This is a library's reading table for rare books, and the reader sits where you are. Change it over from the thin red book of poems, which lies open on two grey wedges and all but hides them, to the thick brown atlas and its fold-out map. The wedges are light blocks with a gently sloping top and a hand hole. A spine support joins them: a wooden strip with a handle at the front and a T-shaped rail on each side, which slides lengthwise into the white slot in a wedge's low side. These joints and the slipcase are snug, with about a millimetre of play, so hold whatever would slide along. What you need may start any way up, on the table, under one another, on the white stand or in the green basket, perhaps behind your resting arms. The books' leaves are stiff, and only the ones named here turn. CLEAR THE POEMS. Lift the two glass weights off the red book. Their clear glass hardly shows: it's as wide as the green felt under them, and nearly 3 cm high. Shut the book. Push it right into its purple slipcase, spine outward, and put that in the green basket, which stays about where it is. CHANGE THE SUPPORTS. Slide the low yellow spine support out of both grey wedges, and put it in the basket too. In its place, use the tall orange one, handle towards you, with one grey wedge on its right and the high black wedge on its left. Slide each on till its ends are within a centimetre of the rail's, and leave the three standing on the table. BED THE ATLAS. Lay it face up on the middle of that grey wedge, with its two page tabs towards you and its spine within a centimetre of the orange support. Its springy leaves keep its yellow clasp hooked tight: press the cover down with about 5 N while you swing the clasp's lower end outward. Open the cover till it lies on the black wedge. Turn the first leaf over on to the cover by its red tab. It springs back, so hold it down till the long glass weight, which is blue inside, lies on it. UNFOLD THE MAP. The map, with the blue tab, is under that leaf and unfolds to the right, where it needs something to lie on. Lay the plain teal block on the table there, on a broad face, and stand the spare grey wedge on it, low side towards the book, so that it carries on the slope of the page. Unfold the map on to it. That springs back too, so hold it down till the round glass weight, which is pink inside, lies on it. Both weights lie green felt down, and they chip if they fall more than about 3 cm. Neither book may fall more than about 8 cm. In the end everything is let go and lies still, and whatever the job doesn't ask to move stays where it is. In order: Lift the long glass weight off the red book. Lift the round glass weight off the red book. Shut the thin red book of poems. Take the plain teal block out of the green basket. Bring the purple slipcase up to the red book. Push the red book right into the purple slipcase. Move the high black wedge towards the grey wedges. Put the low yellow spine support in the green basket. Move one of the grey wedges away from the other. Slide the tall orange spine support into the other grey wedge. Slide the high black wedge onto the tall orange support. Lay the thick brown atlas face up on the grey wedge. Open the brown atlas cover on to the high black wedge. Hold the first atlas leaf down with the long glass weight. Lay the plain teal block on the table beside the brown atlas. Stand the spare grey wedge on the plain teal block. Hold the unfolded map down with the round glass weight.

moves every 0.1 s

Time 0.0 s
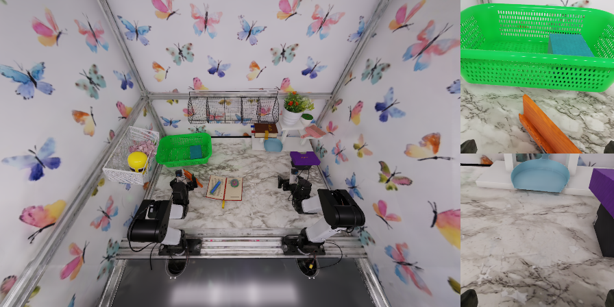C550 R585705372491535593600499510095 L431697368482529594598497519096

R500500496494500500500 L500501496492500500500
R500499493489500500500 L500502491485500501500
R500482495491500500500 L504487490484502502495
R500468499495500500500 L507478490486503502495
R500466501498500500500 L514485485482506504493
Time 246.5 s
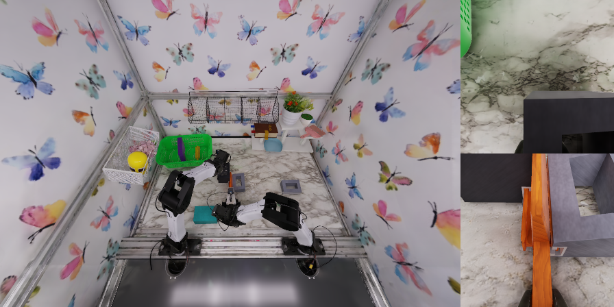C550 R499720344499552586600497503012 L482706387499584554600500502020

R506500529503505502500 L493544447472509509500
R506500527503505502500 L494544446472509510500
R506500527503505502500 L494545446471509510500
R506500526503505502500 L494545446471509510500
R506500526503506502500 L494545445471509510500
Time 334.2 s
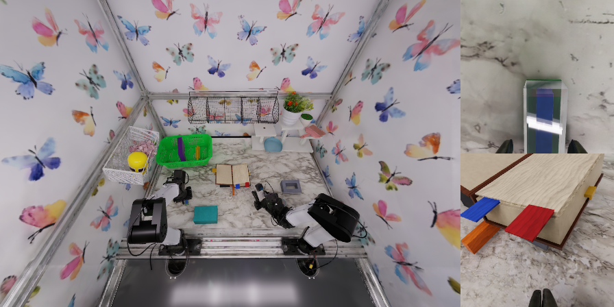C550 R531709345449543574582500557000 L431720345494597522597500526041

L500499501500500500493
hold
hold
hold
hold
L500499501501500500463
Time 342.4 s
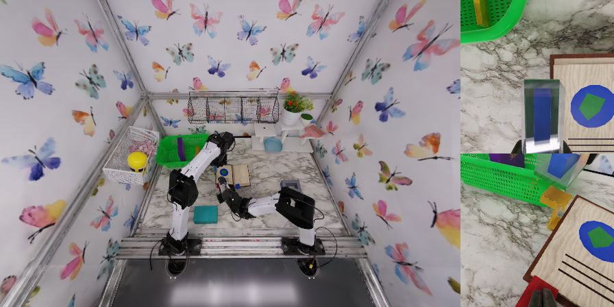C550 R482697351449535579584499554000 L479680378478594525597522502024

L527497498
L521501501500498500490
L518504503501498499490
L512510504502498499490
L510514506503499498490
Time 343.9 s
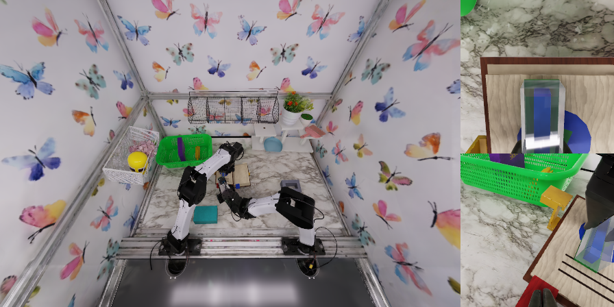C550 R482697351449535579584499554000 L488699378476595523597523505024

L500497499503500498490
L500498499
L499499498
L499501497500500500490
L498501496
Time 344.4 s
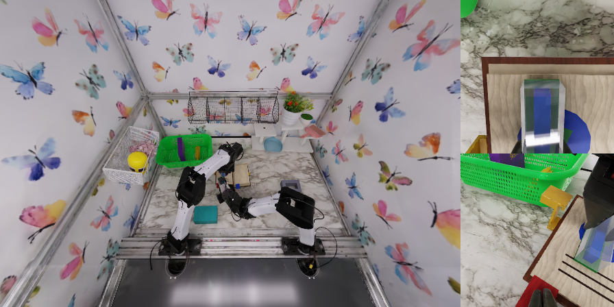C550 R482698351449535579584499554000 L488698378477594524597522505024

L499501497
L499501497500500500520
L499501497500500500520
L499501497500500500518
L500498498
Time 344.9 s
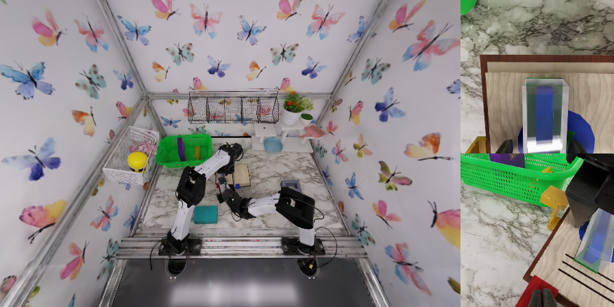C550 R482697351449535579584499554000 L487699378477594524597523505043

L501497499
L501497499
L500497499
L500496499
L500495500
L500495500
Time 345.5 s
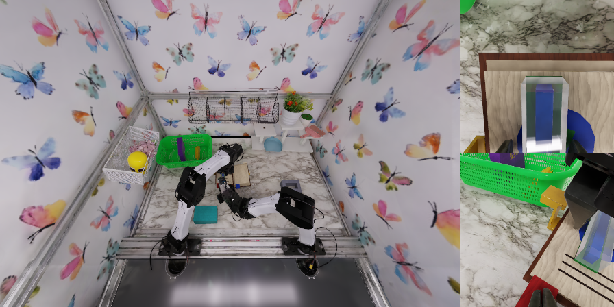C550 R482698351449535579584499554000 L487699378477594524597523505043

L500497500
hold
hold
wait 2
L497489496498500501500
L494478492496500503500
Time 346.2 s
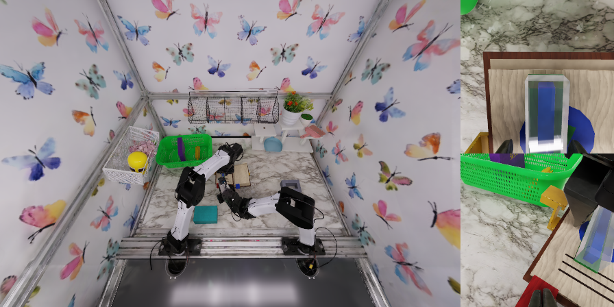C550 R482698351449535579584499554000 L487698377477594524597523505043

L495466492496500502500
L496460494497500502500
R503505499499500498500 L496464494497501502500
R505508498499500496500 L496471494496501502500
R512502490498501495500 L497485495495501503500
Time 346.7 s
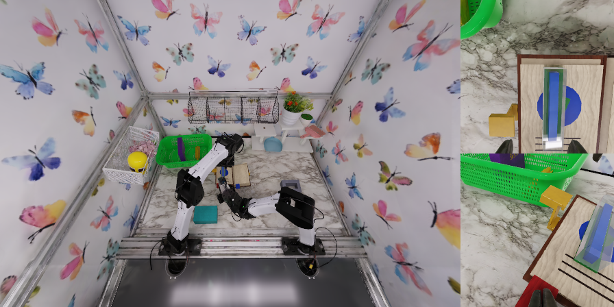C550 R482698351449535579584499554000 L487680377479594527598520506043

R519495481498501493500 L499497497495502503500
R520487471497498493514 L485504501494502503500
R518479466497495494507 L472505504495502503500
R505470470496488497510 L463500503496502502500
R493462474495482501500 L455492502497501501500
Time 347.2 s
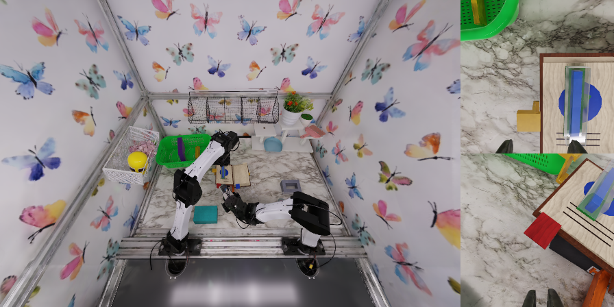C550 R489700338449550570578491563009 L479678377476594524597524505043

R486469474493475499521 L464484501
R484480470491469495517 L475483501
R484483470491467493526 L488493500499503499500
R483480472491466493518 L496502500498502499500
R482474475492466494526 L499506500497502499500
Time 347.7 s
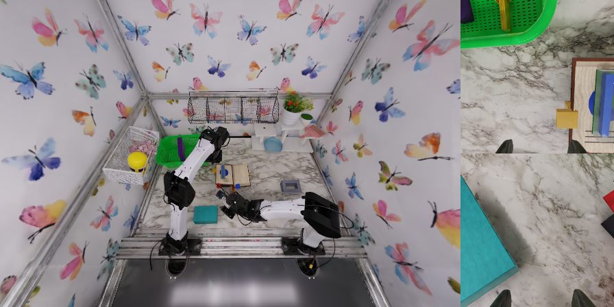C550 R488703325439570538549495587048 L471672378477594526597523505043

R483472475493465495517 L500505500
R484473476493465495526 L500504501
R485478476493466494518 L499504501
R484481481495470495521 L499503501
R484485485497473496512 L500503501
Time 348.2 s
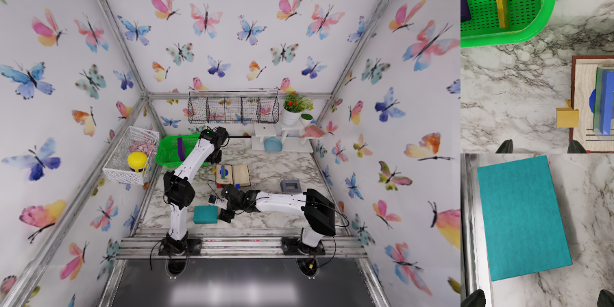C550 R485700316441580507515502599083 L471672378478594525597522503043

R484485494500479500512 L500503501
R481482502503485504506 L501502501
R483480507504491506500 L501502501
R485478509504495508500 L500502501
R486476510504497509500 L500502501
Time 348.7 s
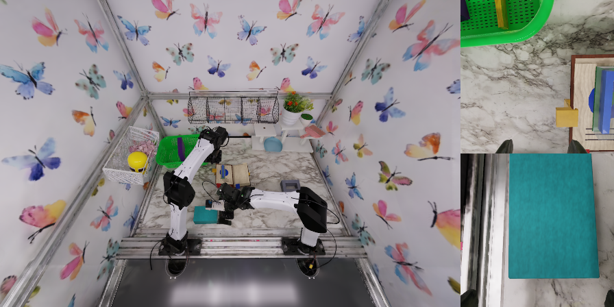C550 R484702312447584494497505600094 L471672377478594525598522503043

R485476511504498509500 L500502501
R485476511504499509500 L500502501
R485476511504500509500 L500502501
R486479510504500508500
R490484507503500507500
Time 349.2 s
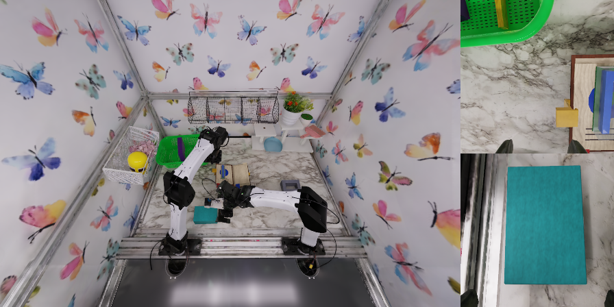C550 R482699314444582495496503600094 L471672377478595525598522503043

R493488504502500505500
R496492502501500504500
R497493501
R498494501
R500495500
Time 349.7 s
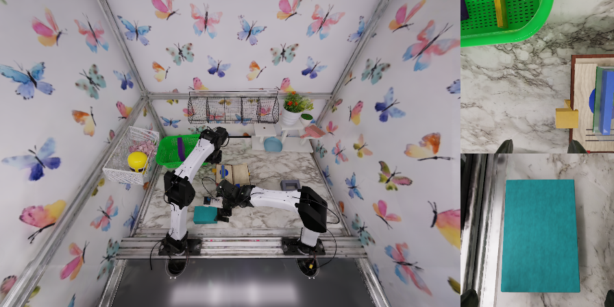C550 R480698315441581496495502600094 L471673378478595524598522503043

R500496500
R501497500
hold
hold
R501502500
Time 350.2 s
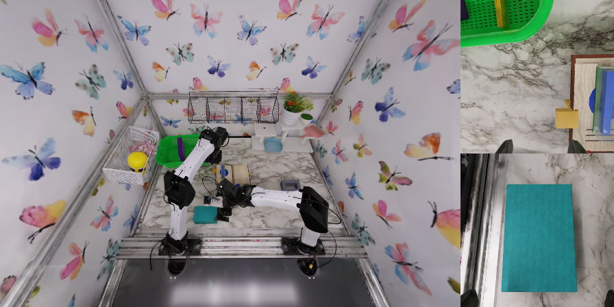C550 R480696315440580496496501600094 L471673378478595524598522503043

R501502500
R501502500
R501502500
R501502499
R501502499
R501502499
R501502499
R492507501501500501500
R484512502502500503500
R480518502502500503500
R480526501
R482528498
R484525497
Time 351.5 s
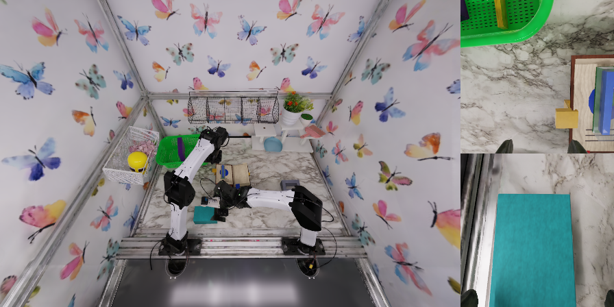C550 R475700316437578497495500600094 L471673378478595524598522503043

R485522498
R485520500
R485521500501502498500
R485520500
R487516500
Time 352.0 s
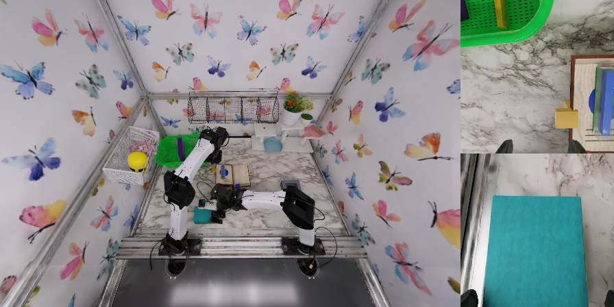C550 R471706316438578497495500600094 L471673378478595524598522503043

R489515500
R490514500
R491513500
R493515499500501498500
R495516498499501497500
